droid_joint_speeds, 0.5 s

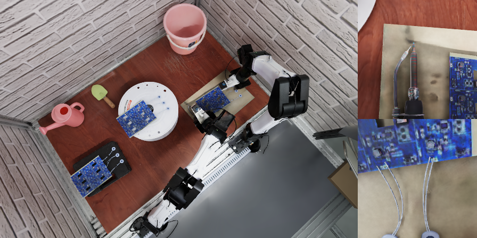R joints -30 97 62 -56 -6 -106, 255 -435 52, 2 9 -100, 97 -24 0, 35. L joints -74 134 107 -40 -38 -70, 240 -176 62, 66 -13 -74, 0 -99 17, 48. Camera 145 41 918, 17 -14 -98, -63 -78 0

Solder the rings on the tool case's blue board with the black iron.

[0.00, 0.00, 0.00, 0.00, 0.00, 0.00, 0.60, 0.00, 0.01, -0.03, 0.05, 0.01, 0.02, 0.47]
